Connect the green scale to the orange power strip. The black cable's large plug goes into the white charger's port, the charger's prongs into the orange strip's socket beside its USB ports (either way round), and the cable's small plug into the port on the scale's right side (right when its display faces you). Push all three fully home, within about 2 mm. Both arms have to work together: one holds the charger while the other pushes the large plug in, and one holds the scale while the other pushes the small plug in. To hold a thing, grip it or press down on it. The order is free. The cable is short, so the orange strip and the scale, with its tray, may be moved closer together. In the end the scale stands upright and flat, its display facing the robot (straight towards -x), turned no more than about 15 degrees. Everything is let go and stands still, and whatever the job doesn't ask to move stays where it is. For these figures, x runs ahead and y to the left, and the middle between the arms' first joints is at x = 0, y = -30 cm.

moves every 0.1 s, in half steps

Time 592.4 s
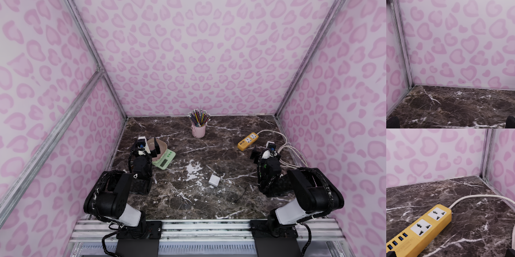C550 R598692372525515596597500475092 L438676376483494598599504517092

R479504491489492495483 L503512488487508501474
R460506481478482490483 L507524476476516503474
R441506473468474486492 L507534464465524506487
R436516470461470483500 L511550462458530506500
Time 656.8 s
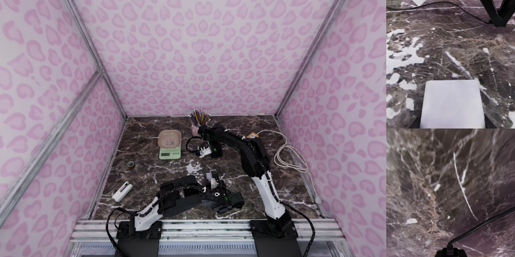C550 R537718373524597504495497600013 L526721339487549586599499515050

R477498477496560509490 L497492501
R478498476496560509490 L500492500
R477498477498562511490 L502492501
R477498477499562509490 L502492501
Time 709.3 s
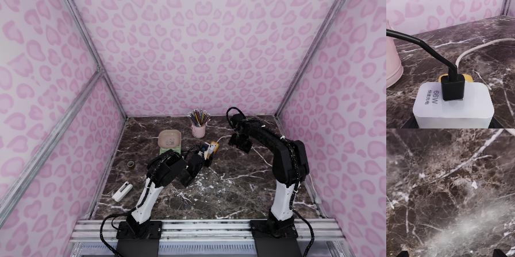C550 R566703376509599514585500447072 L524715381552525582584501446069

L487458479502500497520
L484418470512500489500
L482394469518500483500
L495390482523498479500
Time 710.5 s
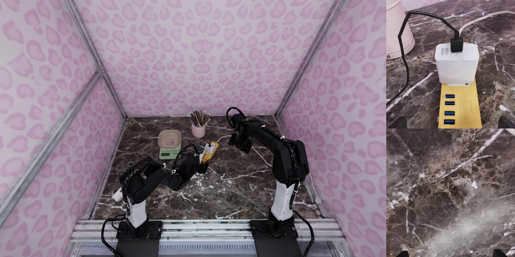C550 R566703376509599514585500447072 L514708367548542577584502447079

L518446517518500483500
L516448516518500483500
L516452513517500485500
L514458512513500487500
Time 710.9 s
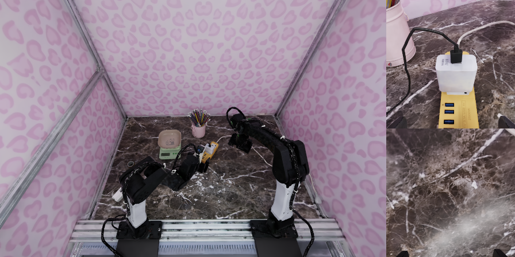C550 R566703376509599514585500447072 L515705368549537579585501447079

L511468509511500491500
L507478507507500493500
L506484506505500496500
L503494502
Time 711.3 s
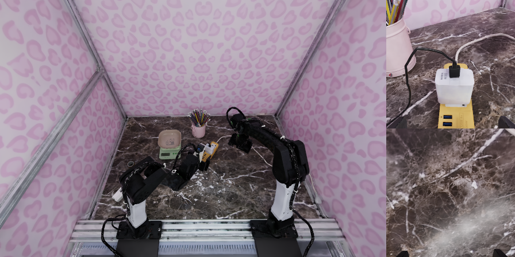C550 R566703376509599514585500447072 L516701369550532580585500447079

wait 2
L498504499
L498504499
L498504499
L498504499
L498504499
L498504499
L498504499
L498504499
L498504499
hold
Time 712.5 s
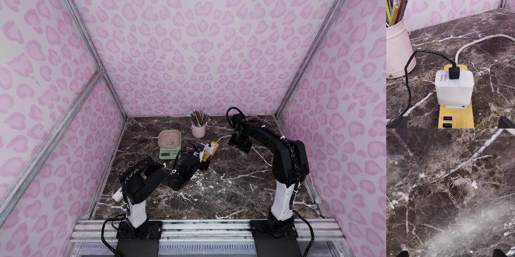C550 R566703376509599514585500447072 L516701369550532580585500447079

hold
hold
hold
hold
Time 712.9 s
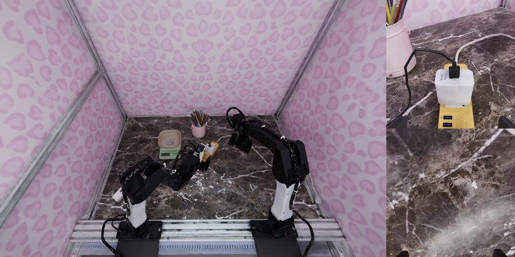C550 R566703376509599514585500447072 L516701369550533580585500447079

hold
hold
hold
hold
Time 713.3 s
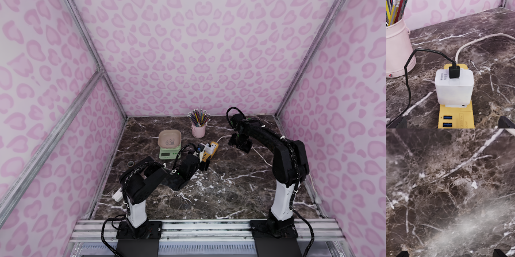C550 R566703376509599514585500447072 L516701369550533580585500447079

done
